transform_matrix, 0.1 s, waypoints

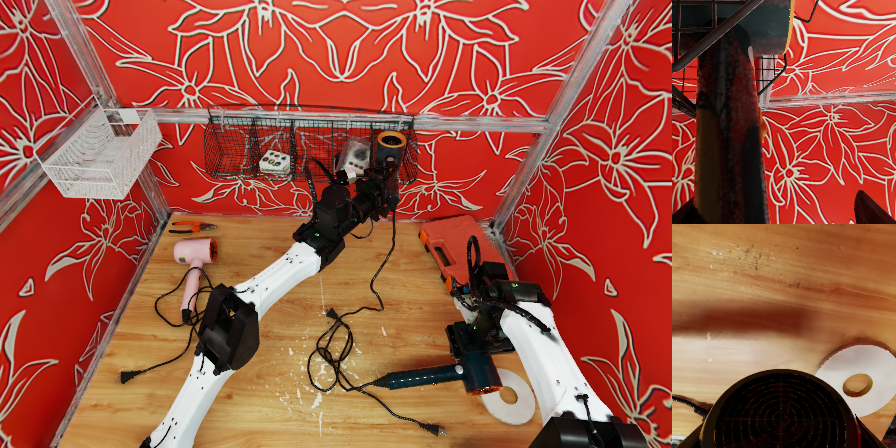R 236 -321 140, 5 -4 -100, 14 -99 4, 73. L 546 -146 356, 67 -72 18, -12 14 98, 82. Camera -81 -18 876, 68 0 -73, 3 -100 2
right matrix: 0.989 0.137 0.054 0.236 0.139 -0.990 -0.037 -0.321 0.048 0.044 -0.998 0.140; gripper: 0.073
left matrix: 0.737 -0.115 0.666 0.546 0.676 0.138 -0.724 -0.146 -0.009 0.984 0.180 0.356; gripper: 0.082

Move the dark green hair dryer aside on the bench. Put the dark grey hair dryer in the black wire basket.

right matrix: 0.989 0.140 0.052 0.236 0.142 -0.989 -0.035 -0.321 0.046 0.042 -0.998 0.141; gripper: 0.032
left matrix: 0.736 -0.025 0.677 0.548 0.677 0.078 -0.732 -0.148 -0.035 0.997 0.074 0.333; gripper: 0.084
